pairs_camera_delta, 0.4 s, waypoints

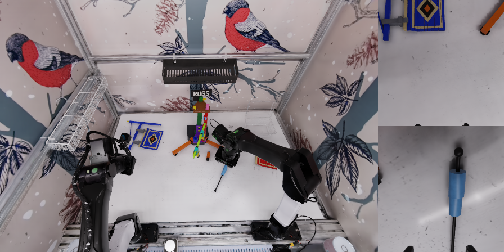R 173 187 856, -4 59 81, 87 41 -26, 38. L -245 145 716, 13 4 99, 98 16 -13, 27. Camera 876, -1 -65 -76

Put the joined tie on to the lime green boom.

R: position x=+10 y=+13 z=-2 rotation rx=-2.8 ry=+3.1 rz=-2.0 grip=+1 | L: position x=+2 y=-4 z=+6 rotation rx=+1.2 ry=+2.2 rz=+1.4 grip=+1
